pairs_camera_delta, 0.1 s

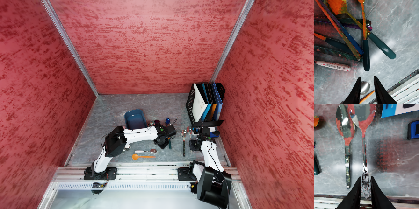R 266 312 853, -9 43 90, 99 9 5, 19. L 32 297 861, 7 56 82, 70 56 -45, 26. Camera 901, 1 -64 -77

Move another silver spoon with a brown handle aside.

R: position x=+0 y=+16 z=+14 rotation rx=-0.8 ry=+0.1 rz=+0.4 grip=-19 | L: position x=+4 y=+9 z=+20 rotation rx=+0.3 ry=-0.2 rz=-1.1 grip=+1
